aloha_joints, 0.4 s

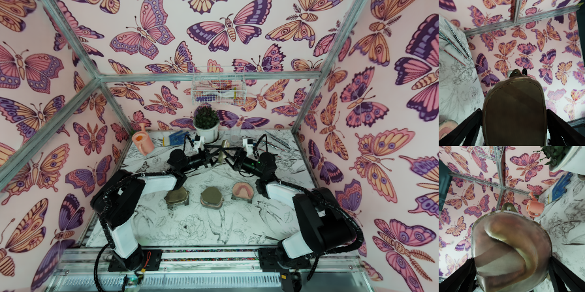R joints 17 91 38 57 -43 79, 365 -74 238, 50 87 5, 23 -8 -97, 89. L joints -31 111 56 64 40 -84, 378 -50 239, 32 -94 14, -24 7 97, 83. Camera -49 -48 798, 64 0 -77, -1 -100 -1
[-0.545, 1.931, 0.984, 1.121, 0.693, -1.461, 0.87, 0.296, 1.588, 0.671, 0.988, -0.757, 1.381, 0.93]

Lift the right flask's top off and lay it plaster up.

[-0.531, 1.927, 0.973, 1.127, 0.698, -1.461, 1.00, 0.250, 1.534, 0.666, 0.898, -0.808, 1.339, 0.63]
